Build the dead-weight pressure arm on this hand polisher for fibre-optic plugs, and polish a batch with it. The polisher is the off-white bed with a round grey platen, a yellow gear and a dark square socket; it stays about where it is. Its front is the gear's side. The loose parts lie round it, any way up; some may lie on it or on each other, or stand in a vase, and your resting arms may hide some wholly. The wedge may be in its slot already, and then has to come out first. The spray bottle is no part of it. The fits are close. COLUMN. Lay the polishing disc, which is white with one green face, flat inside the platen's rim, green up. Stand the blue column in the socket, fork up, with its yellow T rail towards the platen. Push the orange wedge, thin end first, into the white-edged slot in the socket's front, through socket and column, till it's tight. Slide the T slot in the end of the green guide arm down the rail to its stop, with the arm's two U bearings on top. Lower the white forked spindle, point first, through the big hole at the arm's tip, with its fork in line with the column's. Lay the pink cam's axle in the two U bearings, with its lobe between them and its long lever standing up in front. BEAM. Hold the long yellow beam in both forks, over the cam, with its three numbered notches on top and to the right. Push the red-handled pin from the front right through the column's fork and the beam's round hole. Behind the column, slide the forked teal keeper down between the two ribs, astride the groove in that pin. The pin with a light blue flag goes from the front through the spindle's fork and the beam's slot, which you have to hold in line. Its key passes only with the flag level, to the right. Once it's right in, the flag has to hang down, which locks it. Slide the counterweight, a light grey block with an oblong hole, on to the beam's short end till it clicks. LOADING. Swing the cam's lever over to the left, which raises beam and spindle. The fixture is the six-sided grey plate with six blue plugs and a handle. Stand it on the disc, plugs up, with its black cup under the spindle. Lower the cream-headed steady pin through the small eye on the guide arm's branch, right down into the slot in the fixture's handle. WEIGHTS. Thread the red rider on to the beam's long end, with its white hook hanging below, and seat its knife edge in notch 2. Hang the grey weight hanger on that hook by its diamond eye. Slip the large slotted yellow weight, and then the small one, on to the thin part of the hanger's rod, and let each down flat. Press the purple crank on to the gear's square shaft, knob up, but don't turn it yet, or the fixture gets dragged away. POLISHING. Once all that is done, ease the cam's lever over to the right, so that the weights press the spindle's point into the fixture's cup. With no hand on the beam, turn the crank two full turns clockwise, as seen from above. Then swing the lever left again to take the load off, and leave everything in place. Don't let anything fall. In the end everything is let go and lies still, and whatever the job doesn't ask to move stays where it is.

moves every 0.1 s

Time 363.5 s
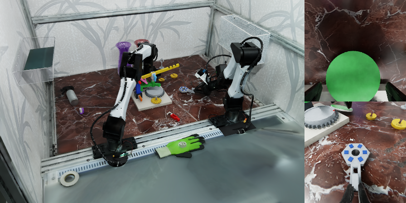C537 R558705559421550536543502590009 L491705576498599516593496538093

L499506502501499501500
L499509501
L498509501
L498507503
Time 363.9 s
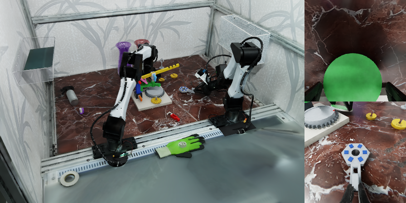C537 R558705559421550536543502590009 L491707576498599516592496538093

L498507503
L498506502
L497507501
L497507500
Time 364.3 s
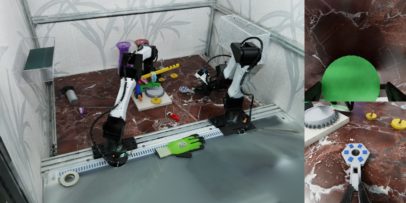C537 R558705559421550536543502590009 L491707577498598517592495538093

L497506499
L497506499
L497506499
L497506499
L497505499
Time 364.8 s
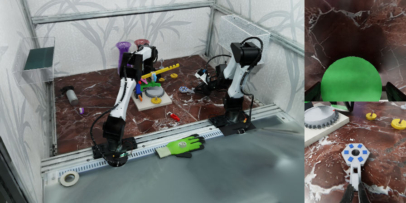C537 R558705559421550536543502590009 L491709576498599516592496538093

L497502499
hold
hold
L500498501
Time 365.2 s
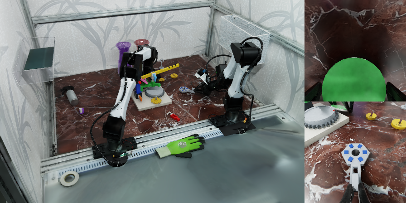C537 R558705559421550536543502590009 L490709576497599516592497538093

L500498501
L501498501
L501498501
L501498501
L501498501
L501498501
L500500501500499499460
L499501501500499499460
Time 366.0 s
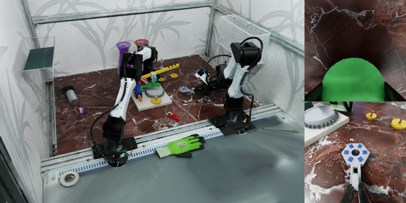C537 R558705559421550536543502590009 L490709576497599516592497539083

L500501501500499499460
L500501501500500499460
L501501500500500499460
L501501500
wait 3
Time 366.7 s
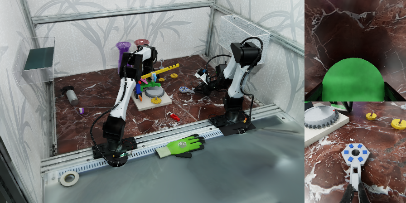C537 R558705559421550536543502590009 L490709577497599516592496539083

hold
L501502499
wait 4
L500496499
L499491500500499499490
L499491500
L499491501
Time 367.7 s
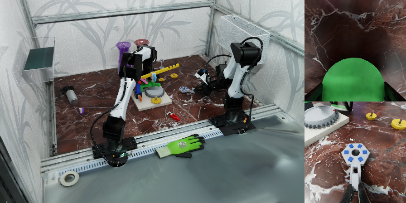C537 R558705559421550536543502590009 L490709577498599516592495539083

L500491501
L500491502
L500492502
L500492502
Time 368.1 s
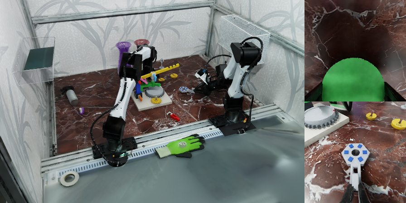C537 R558705559421550536543502590009 L490709576498599515592495540083

L500494503
L499496502
L499497501
hold
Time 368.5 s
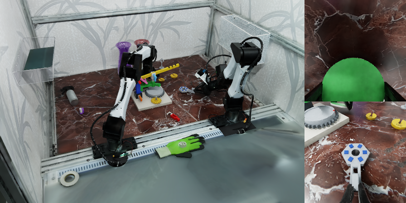C537 R558705559421550536543502590009 L490707577498599516592495540083

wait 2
R500502500 L500487500500501501490
R500504500 L501474500
R500505501501500501492 L499461498503504500490
R500504501 L496458492503506501490
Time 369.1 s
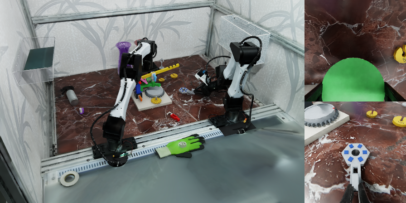C537 R558707559421550535543503590009 L490700578499598519592493539083

R500503502503500501492 L494458485502507501490
R500502501 L493446486506509501490
L493437487509510500490
L493436487510511499490
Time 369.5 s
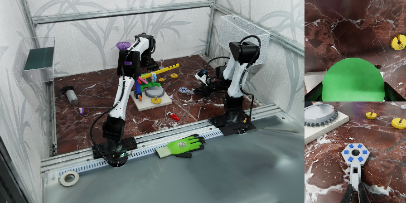C537 R558707559421549536542501591009 L488689574500598521594493533083

L495439485511511500490
L495446482510512500490
L497449481510512500490
R500501499499500500516 L501450479511513500490
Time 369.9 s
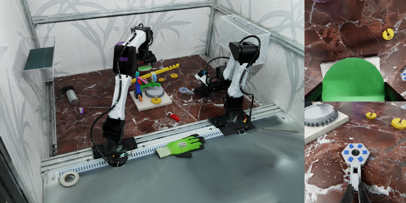C537 R558707559421548537542501591010 L486674568501596528597491525083

R500501499499500500516 L504452476512513500490
R500501499499500500513 L507455472512513501490
R503499498 L512461468512513501490
R506498497 L516468465512512502490
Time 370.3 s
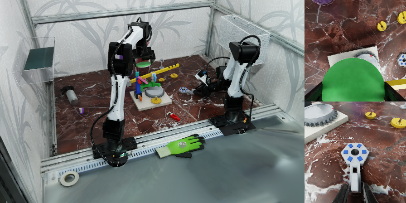C537 R559707559421549537543501590023 L485665560503594533598491517083

R507496495 L517475464511511502490
R505494494 L515483465511510503490
R503493493 L513489466511508503490
R502494493 L512494466510507503490
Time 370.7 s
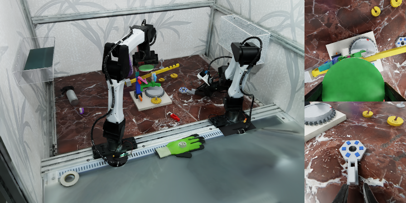C537 R562707559422549538545501590023 L490663544504593536600494505083

R501495494 L511499467510507502490
R499496496 L509503469510506502490
R498496497 L507506469510505501490
R497496498 L506510471510505501490
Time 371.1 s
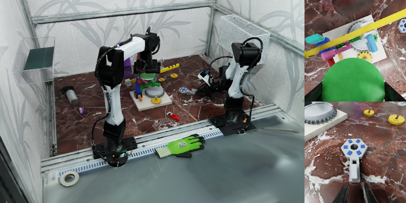C537 R562707558422550537544502590023 L491667532503592538600497498083

R498495499 L505513473510505500490
R498495499 L503515474510506500490
R498495500 L502518477510507499490
R498496501 L502520479510508498490
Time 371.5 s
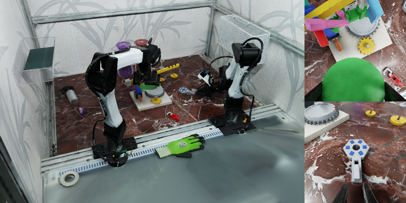C537 R562706557421549536543502590023 L491675519504592540600500492083

R499497502 L502521481509508498490
R499498502 L502523484509511498490
R499498502 L502525486509512498490
L502527486508513498490
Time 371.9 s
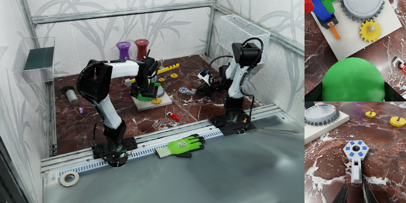C537 R562706557421549536543502590023 L488688510506591541599501484083

L504528486508514497490
L506528487507515497490
L506528488507515496490
L509516495507513496490
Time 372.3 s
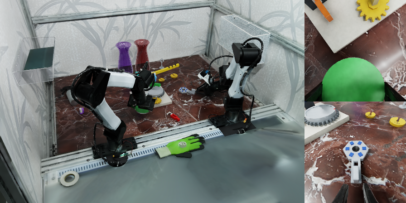C537 R562706558421549536543502590023 L486700502509591540597502474083

L510513500507510495490
L511511503508508495490
L509514502507507496490
L508513501506507496490
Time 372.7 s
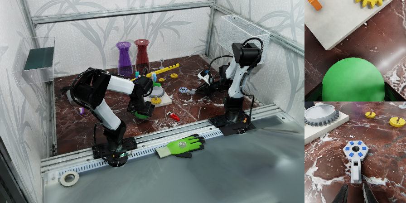C537 R562706558421549536543502590023 L485706501512590541595501469083

L509509503506506496490
L509507503505506496490
L508507502505505497490
L507506502504505497490
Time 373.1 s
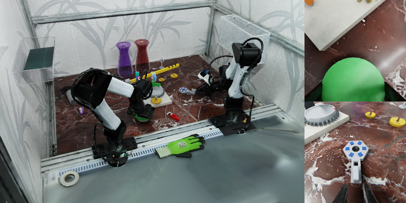C537 R562706558421549536543502590023 L486709501514589543594500467083

L507504502504505498490
L507503502504504498490
L507503502504504498490
L506504501503503498490
